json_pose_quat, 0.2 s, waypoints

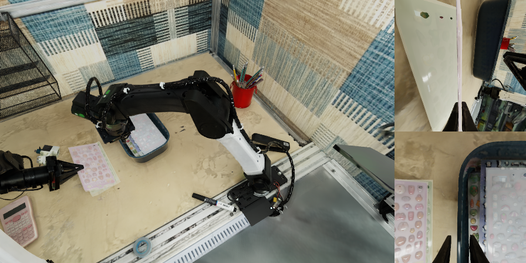R 367 43 95, 40 8 -91, 11 -99 -4, 24. L 335 202 49, 3 -89 -46, 5 -46 89, 4. Camera -136 7 701, 51 -28 -81, -49 -87 0
{"right": {"position": [0.367, 0.043, 0.095], "rotation": [0.031, -0.977, -0.050, -0.205], "gripper": 0.024}, "left": {"position": [0.335, 0.202, 0.049], "rotation": [0.520, 0.854, 0.031, 0.000], "gripper": 0.004}}

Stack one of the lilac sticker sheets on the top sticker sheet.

{"right": {"position": [0.369, 0.042, 0.088], "rotation": [0.022, -0.978, -0.043, -0.205]}, "left": {"position": [0.341, 0.203, 0.055], "rotation": [0.536, 0.843, 0.035, 0.013], "gripper": 0.000}}
